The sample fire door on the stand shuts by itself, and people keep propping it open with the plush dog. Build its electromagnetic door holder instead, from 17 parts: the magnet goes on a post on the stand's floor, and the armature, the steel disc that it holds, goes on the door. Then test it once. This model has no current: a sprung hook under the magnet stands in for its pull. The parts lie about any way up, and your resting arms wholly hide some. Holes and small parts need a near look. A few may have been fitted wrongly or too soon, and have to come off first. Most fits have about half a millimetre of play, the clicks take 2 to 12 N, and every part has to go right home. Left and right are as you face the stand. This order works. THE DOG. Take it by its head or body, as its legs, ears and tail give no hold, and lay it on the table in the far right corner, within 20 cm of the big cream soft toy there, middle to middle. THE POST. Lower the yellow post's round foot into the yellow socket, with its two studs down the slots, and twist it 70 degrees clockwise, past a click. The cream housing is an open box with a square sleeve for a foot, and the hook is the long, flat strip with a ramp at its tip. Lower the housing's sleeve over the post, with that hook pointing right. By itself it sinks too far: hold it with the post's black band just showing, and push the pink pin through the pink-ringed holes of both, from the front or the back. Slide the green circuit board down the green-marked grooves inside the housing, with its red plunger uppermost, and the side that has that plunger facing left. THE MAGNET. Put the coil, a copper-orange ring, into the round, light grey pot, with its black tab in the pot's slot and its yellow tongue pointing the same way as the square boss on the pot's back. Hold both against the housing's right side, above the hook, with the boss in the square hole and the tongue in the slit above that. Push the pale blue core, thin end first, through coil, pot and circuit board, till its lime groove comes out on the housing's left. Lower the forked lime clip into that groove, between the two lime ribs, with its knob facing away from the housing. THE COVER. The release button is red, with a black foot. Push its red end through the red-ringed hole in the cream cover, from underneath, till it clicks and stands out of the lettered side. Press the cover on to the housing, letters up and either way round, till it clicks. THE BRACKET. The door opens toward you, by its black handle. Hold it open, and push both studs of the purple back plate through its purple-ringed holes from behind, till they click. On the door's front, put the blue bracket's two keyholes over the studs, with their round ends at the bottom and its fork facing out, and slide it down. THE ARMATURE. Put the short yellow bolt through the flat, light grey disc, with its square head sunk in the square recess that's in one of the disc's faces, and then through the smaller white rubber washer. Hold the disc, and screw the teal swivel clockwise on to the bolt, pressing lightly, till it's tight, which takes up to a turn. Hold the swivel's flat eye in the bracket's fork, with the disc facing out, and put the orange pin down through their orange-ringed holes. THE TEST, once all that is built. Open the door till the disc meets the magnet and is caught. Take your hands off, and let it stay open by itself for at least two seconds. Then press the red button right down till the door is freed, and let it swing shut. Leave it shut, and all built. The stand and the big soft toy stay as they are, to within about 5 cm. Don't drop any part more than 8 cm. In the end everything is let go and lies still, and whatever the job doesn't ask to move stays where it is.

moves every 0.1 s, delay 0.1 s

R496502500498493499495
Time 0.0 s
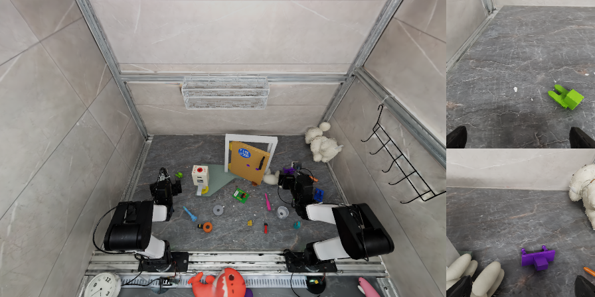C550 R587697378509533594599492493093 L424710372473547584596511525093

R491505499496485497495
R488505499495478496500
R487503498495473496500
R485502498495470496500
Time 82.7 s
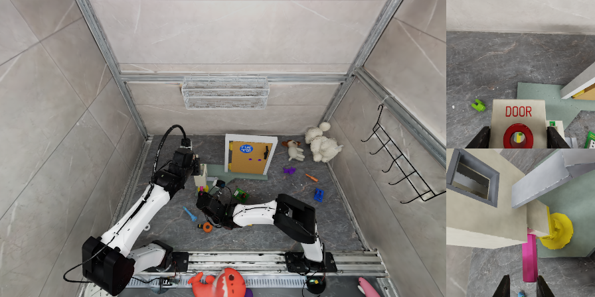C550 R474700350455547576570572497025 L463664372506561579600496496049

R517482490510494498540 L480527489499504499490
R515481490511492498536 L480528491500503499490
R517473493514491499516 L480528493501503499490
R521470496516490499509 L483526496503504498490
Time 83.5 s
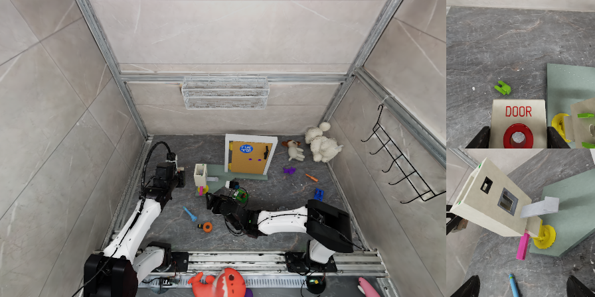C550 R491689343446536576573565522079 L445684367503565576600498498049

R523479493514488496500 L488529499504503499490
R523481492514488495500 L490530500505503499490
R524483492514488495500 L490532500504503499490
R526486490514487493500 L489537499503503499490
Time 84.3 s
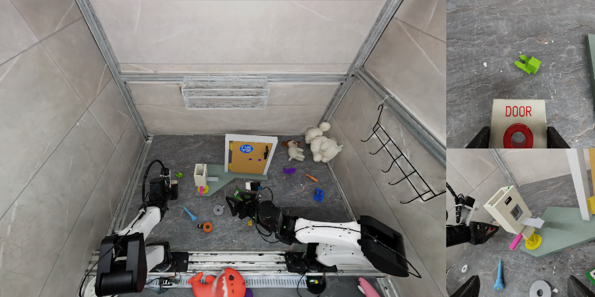C550 R512677336432522570570547553079 L433708364499567574600499502049

R523499486509485489500 L499520500503501499490
R523499484509484489500 L500516500503501499490
R522500481509482488500 L501512500503501500490
R520504482507483489500 L502509500503501500490
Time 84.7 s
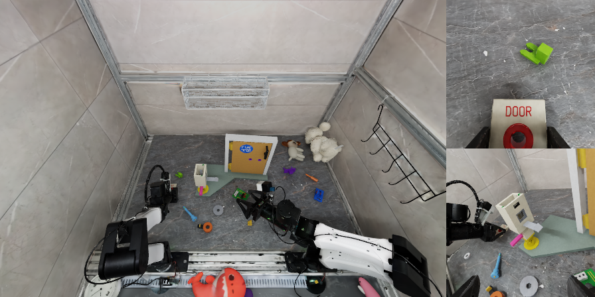C550 R522671333425517564565536567079 L431715363497567574600500504049

R521500481508483490500 L503506499
R520498480509482490500 L504503498
R520499481508483491500 L504502497
R521495480509482492500 L504504495
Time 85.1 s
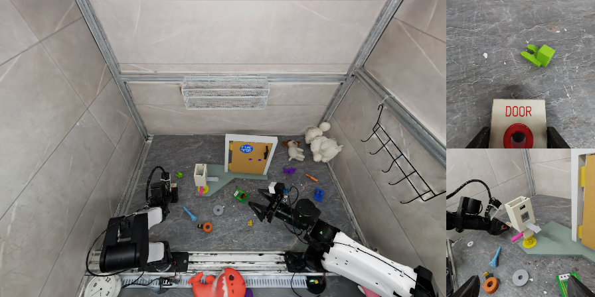C550 R532665329419513557559523578079 L431716365497566575600500504049

R522494479509480492500 L504505495
R519493480508481492500 L504504495
R518481480510482494500 L503502498
R514473480512482496500
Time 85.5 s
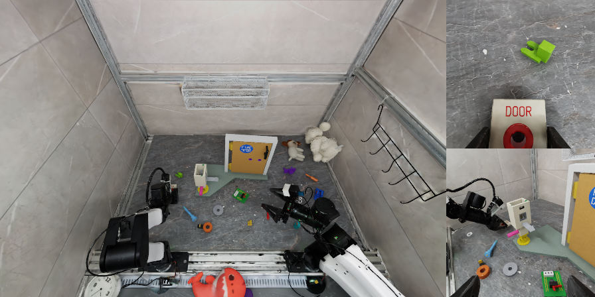C550 R543662327415511552553510584079 L431717363497566575600500504049

R513471483512484498500
R509477485509486498500
R501485493505489499500
R497490501502493499500
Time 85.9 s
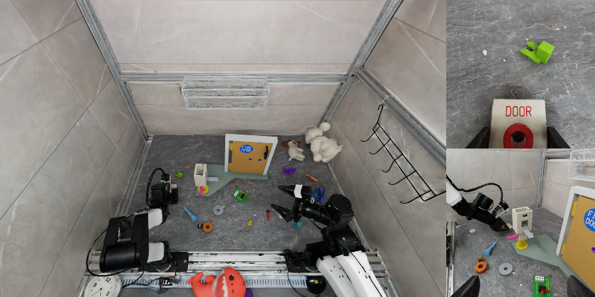C550 R549654325412507546546497589079 L431717363497565576600500503049

R496494509500497500500
R498493511
R496493510499500500500
R494495509
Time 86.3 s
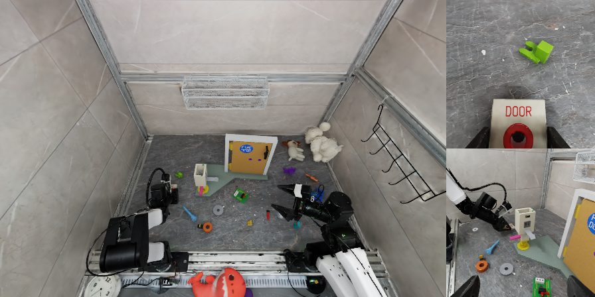C550 R548654325410507544544496590079 L432717363498565576600500503049

R493497509498500500500
R493498510497501500500
R493500511496501501500
R494499510496501501500
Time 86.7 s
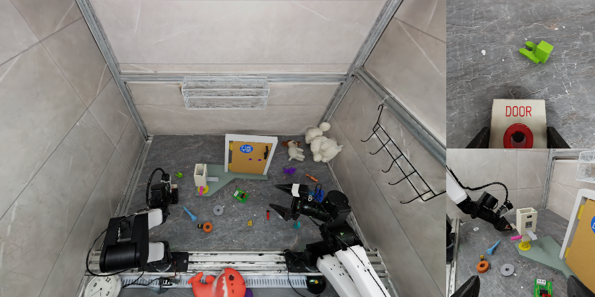C550 R546655326410508543543496590079 L432717363498565576600500503049

R497499509496501501500
R498499508496502501500
R499499507496501501500
R499499507496501501500
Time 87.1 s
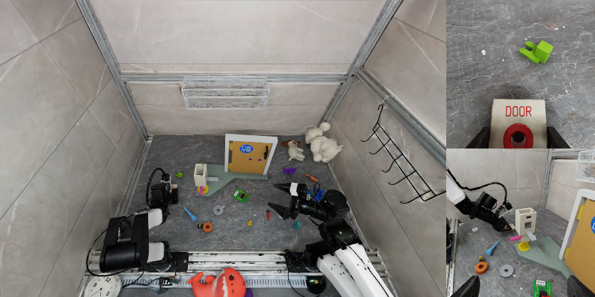C550 R546655327410508543543496590079 L432717363498565576600500503049

R499499506497500501500
R499499506
R499497503
R500496501
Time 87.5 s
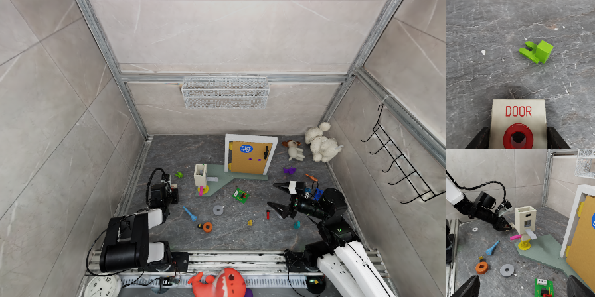C550 R545656328410509543543499590079 L432717363498565576600500503049

R500495500
R500496500
R500497500
hold
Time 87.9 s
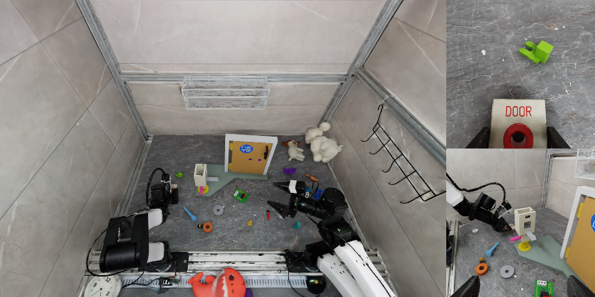C550 R545655328410508543543499590079 L432717363498565576600500503049

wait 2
L501502500
L501504500500501499490
L501506500
L501506501502501499490
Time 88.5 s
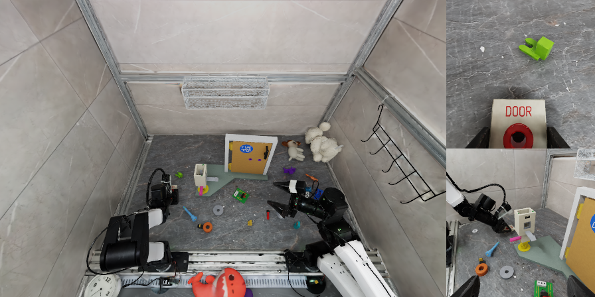C550 R545655328410508543543499590079 L432719363498567575600500503049

L502502503504501500490
L501499505504501500490
L501501503503501500490
L501502502
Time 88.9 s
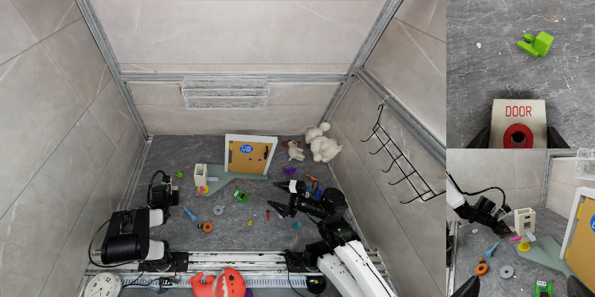C550 R545654328410508543543499590079 L432720363499565576600499502049

L501502501
L501502500
L501502499
L502502498
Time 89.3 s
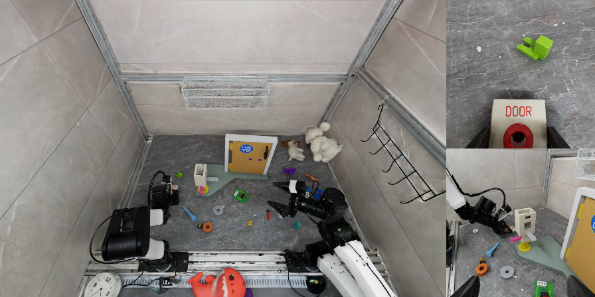C550 R545654328410508543543499590079 L432720364499564577600499502049

L502502498
L501502498
L501502499
L501502499
L501502499
L501502499
L501502499
L501502499
L501502499
L501502499
L501502498
L501502498
L501502498
L501502498
L500502498
L500502498
L501502498
L501502498
L501502499
L500502498
L500502499499500499528
L500502499499500500528
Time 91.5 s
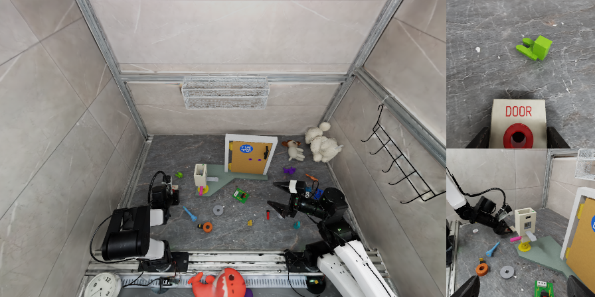C550 R545654328410508543543499590079 L433720364499564577600499501050

L500501499499500500525
L497494505502498501500
L496490507504498502500
L496490507504498502500
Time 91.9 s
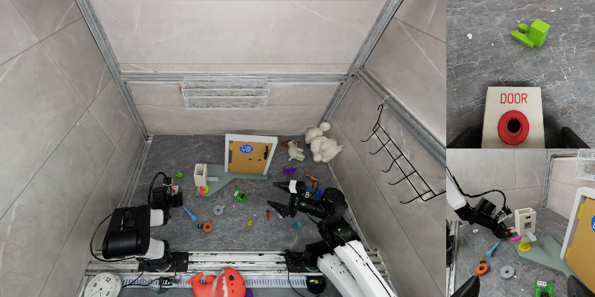C550 R545654328410508543543499590079 L434723361502567574600498500076

L495491507504498502500
L495491507504498501500
L496491507504498501500
L497491507504498501500
L497492507503499501500
L497493506503499501500
L498495504
L500498502
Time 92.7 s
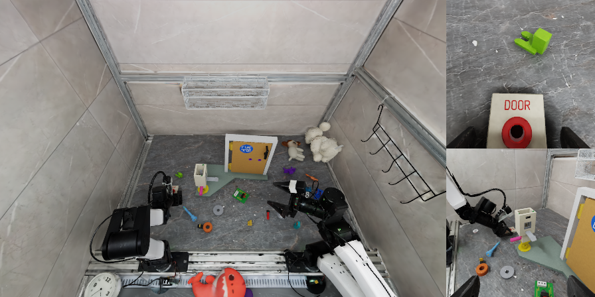C550 R545654328410508543543499590079 L433721363500565576600498501076

L500498501
hold
hold
hold
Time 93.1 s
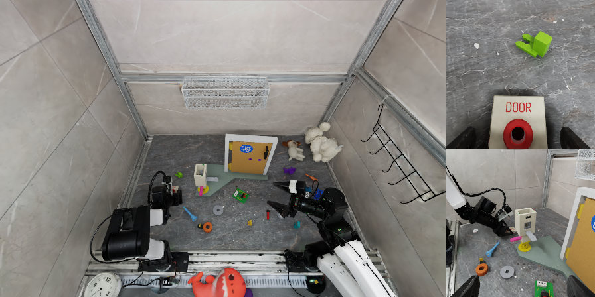C550 R545654328410508543543499590079 L433721363500565576600499501076

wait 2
L500502489496500500500
L500503478493500500500
L501502466489498499500
L501507455485495499500
L504500453483491498500
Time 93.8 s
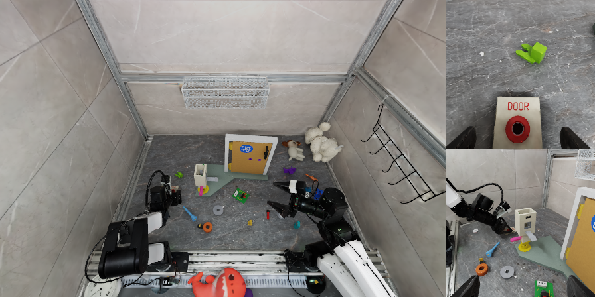C550 R545654328410508543543499590079 L433715361499562578600499502076

L507492454482488498500
L515481457482486497500
L518471462483483497500
L523471463482482497500
